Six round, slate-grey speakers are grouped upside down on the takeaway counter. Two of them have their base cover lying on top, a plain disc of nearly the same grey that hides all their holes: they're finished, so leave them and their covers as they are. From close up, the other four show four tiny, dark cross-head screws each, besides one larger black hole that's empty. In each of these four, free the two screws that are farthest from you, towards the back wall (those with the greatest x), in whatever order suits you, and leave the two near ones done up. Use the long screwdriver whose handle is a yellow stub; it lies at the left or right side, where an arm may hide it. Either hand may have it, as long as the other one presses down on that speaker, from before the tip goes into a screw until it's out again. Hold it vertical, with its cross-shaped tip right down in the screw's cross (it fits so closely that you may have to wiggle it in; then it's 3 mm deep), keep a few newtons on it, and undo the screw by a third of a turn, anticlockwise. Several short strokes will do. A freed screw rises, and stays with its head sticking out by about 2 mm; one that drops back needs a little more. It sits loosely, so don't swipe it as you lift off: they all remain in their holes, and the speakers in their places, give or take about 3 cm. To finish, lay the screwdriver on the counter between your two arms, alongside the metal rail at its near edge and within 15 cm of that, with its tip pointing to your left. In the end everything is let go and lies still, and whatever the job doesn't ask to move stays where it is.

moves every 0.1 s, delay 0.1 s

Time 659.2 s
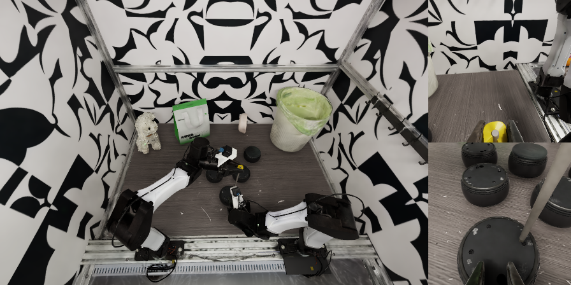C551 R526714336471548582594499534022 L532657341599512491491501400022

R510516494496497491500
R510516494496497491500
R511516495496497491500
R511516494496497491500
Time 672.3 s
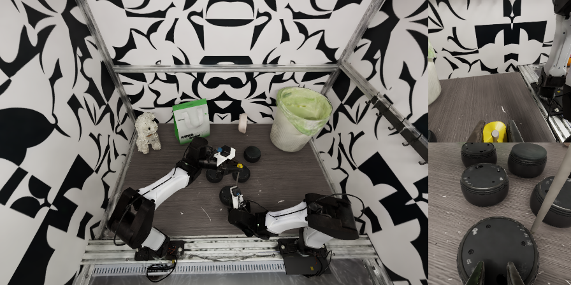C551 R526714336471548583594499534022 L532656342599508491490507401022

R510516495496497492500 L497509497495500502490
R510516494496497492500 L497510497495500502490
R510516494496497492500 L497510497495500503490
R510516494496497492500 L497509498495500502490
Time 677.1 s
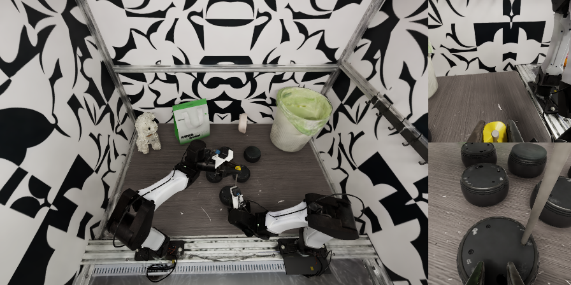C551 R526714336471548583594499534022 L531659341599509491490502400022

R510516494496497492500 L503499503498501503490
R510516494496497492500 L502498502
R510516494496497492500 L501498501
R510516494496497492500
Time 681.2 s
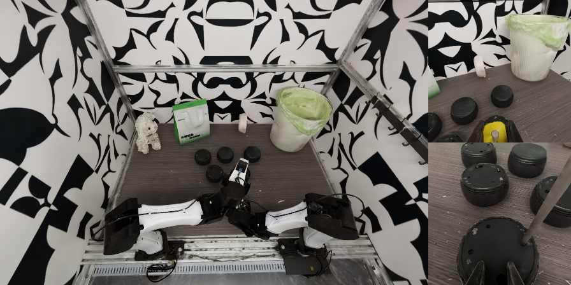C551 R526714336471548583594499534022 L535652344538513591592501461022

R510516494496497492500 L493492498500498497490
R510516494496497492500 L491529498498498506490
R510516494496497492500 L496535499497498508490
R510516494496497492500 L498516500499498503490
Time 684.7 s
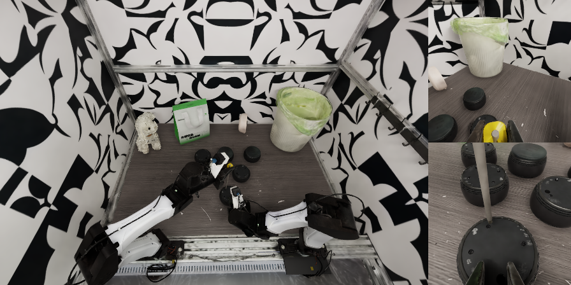C551 R526714336471548583594499534022 L522656344582512556556503417022

R510516494496497492500 L501506502
R510516494496497492500 L502505501
R510516494496497492500 L501505501
R510516494496497492500 L501505501
R510516494496497492500 L502505501
R510516494496497492500 L501507501
R510516494496497492500 L501508501
R510516494496497492500 L500515500496500503490
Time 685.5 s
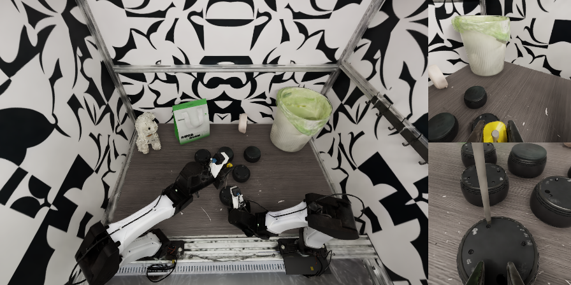C551 R526714336471548583594499534022 L522658344582514556556503418022

R510516494496497492500 L499521499494500505490
R510516494496497492500 L504520501492501506490
R510516494496497492500 L509519502490502508490
R510516494496497492500 L501516508489501503490
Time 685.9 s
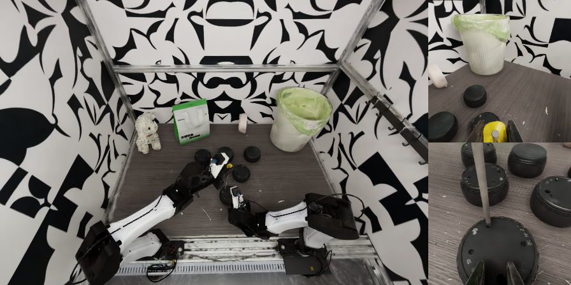C551 R526714336471548583594499534022 L523658345582514556556502417022

R510516494496497492500 L490513511489500498490
R510516494496497492500 L482516500495498497490
R510516495496497492500 L482518488502497498490
R510516495496497492500 L495523478505498506490
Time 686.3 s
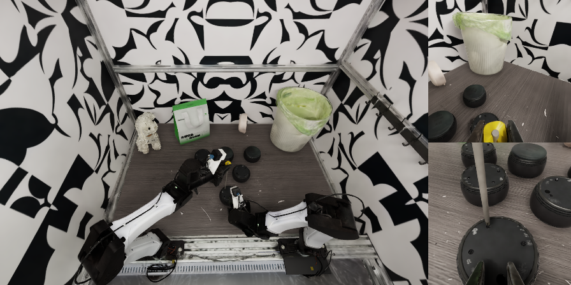C551 R526714336471548583594499534022 L519658346582510556556498417022

R510516494496497492500 L507528477504498514490
R510516493496497492500 L519527490497500518490
R510516494496497492500 L521526501490501519490
R510516494496497492500 L511520518483500512490
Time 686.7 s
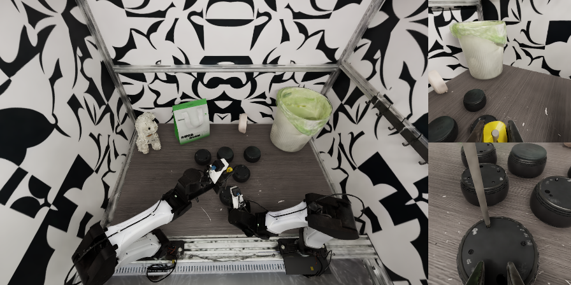C551 R526714336471548583594499534022 L524659341582512556555508417022

R510516494496497492500 L501514525481500505490
R510516494496497492500 L484513518485499497490
R510516494496497492500 L474512512491497492490
R510516494496497492500 L479516492500497496490
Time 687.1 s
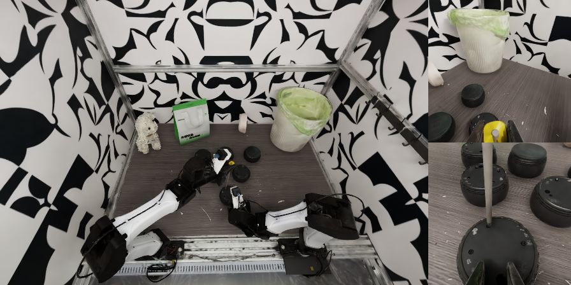C551 R526714336471548583594499534022 L522658348583515554555496417022

R510516494496497492500 L487521478506496501490
R510516494496497492500 L504525474505497511490
R510516494496497492500 L517529476502498518490
R510516494496497492500 L521527492493500519490
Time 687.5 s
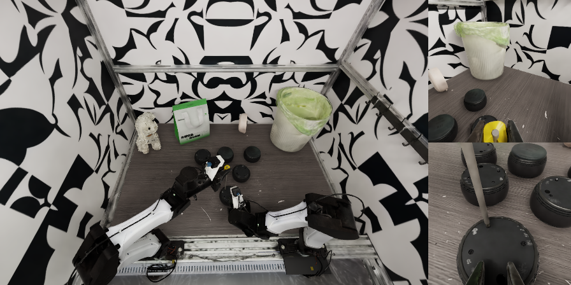C551 R526714336471548583594499534022 L522659341582508557556506418022

R510516494496497492500 L520521505486501517490
R510516494496497492500 L507517517482500509490
R510516494496497492500 L497514518483500503490
R510516494496497492500 L490512515485500498490
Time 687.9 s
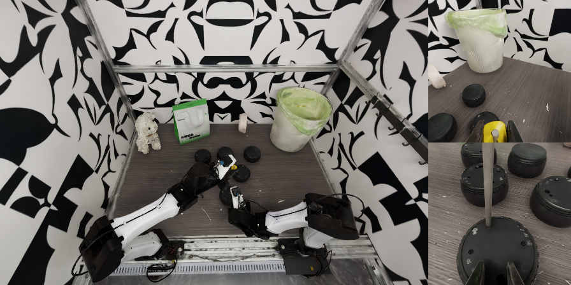C551 R526714336471548583594499534022 L526659345581518556556504417022

R510516495496497492500 L488510506491500498490
R510516495496497492500 L489509498496500498490
R510516494496497492500 L488509493500499498490
R510516494496497492500 L488508493501498499490
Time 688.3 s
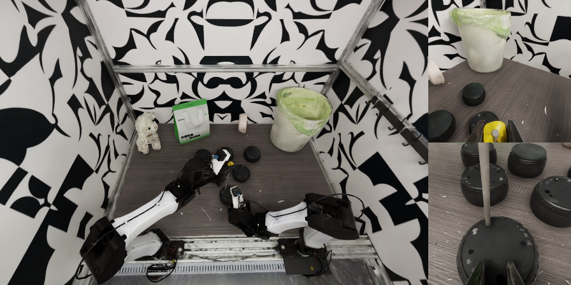C551 R526714336471548583594499534022 L523659346582515555556499417022

R510516494496497492500 L496504494501499500490
R510516494496497492500 L502500494502499502490
R510516494496497492500 L503501495
R510516494496497492500 L502501496
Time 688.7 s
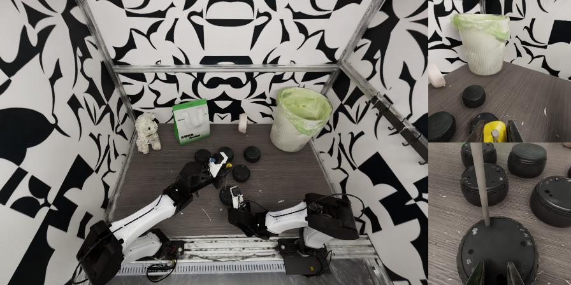C551 R526714336471548583594499534022 L522659345582513555556501417022

R510516494496497492500 L500501497
R510516494496497492500 L500501498
R510516494496497492500 L500501498
R510516494496497492500
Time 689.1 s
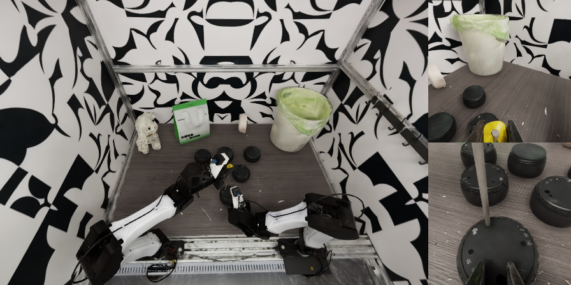C551 R526714336471548583594499534022 L523659344582513556556502417022

R510516494496497492500
R510516494496497492500
R510516494496497492500
R510516494496497492500
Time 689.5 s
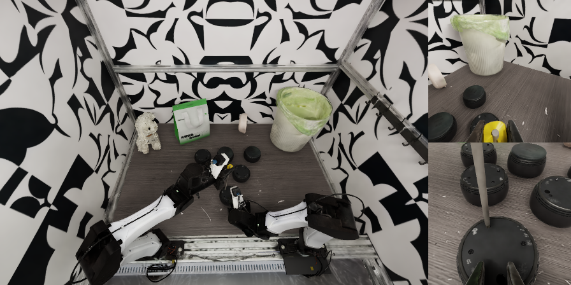C551 R526714336471548583594499534022 L522659344582513556556502417022

R510516494496497492500 L497512503496499503490
R510516494496497492500 L495522506493497504490
R510516494496497492500 L493527507493489506490
R510516494496497492500 L491532508492481507490
R510516494496497492500 L489531509494473508490
R510516494496497492500 L486530510495468508490
R510516494496497492500 L485528510495465507490
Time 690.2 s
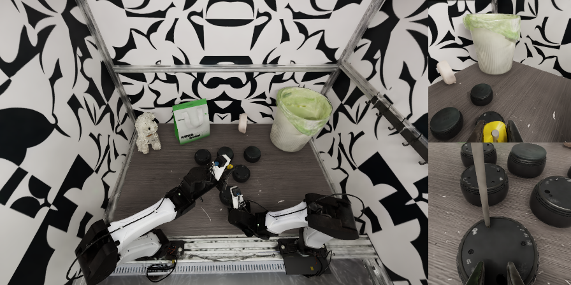C551 R526714336471548583594499534022 L523659344571513569569504428022

R510516494496497492500 L483526511495464506490
R510516494496497492500 L483524511496464506490
R510516494496497492500 L484523511496464506490
R510516494496497492500 L485521509496464506490
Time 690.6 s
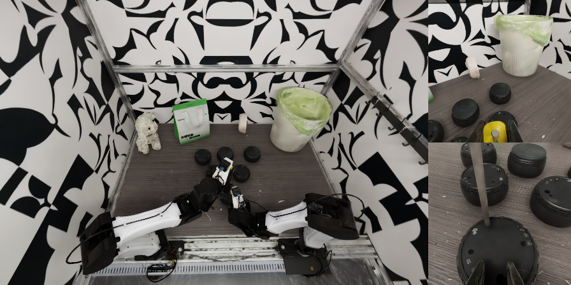C551 R526714336471548583594499534022 L522659344548512587587504451022

R510516495496497492500 L485520508497465506490
R510516494496497492500 L486519506497466505490
R510516494496497492500 L487518504498468505490
R510516494496497492500 L493517503497474505490
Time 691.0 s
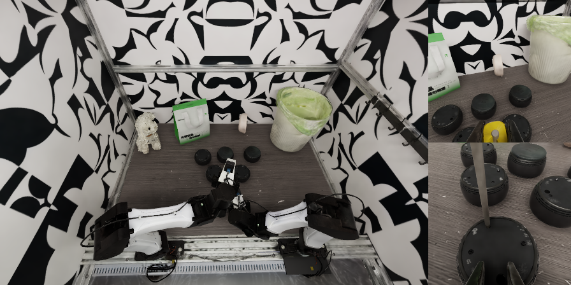C551 R526714336471548583594499534022 L522659346520513597598503479022

R510516494496497492500 L498516502497480505490
R510516494496497492500 L498511502498486503490
R510516494496497492500 L497507501499491501490
R510516494496497492500 L496492501500494498490
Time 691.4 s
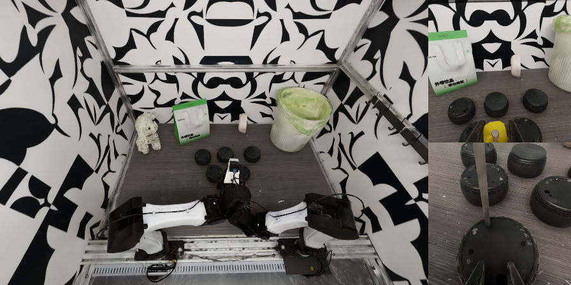C551 R526714336471548583594499534022 L521659346504513599600503495022

R510516494496497492500 L497477501501496497490
R510516494496497492500 L499475501501497498490
R510516494496497492500 L499478501
R510516494496497492500 L504484499500507499490
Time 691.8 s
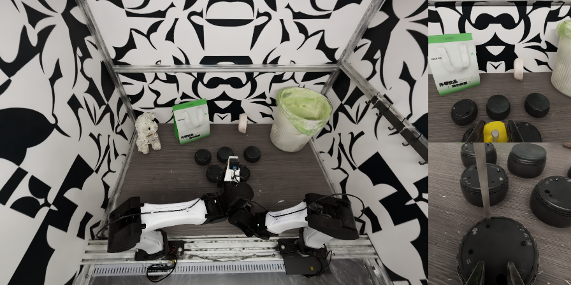C551 R526714336471548583594499534022 L521654347502512599600501498022

R510516494496497492500 L510487498500516500490
R510516494496497492500 L513490497501527500490
R510516494496497492500 L515496495501534500490
R510516494496497492500 L515501496501537500490
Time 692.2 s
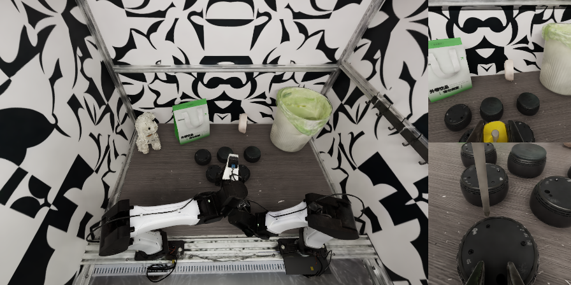C551 R526714336471548583594499534022 L521652345520513597598503480022

R510516494496497492500 L518500494501540499490
R510516495496497492500 L520498491502541498490
R510516494496497492500 L520497488502542498490
R510516494496497492500 L520496485502543497490
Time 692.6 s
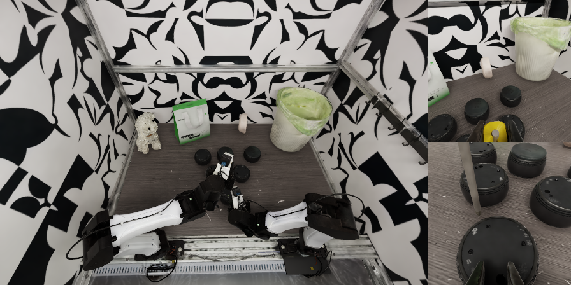C551 R526714336471548583594499534022 L521653345549515586586503450022

R510516494496497492500 L519496483502544497490
R510516494496497492500 L517496481502544497490
R510516494496497492500 L516496479502544497490
R510516494496497492500 L514497478503544498490
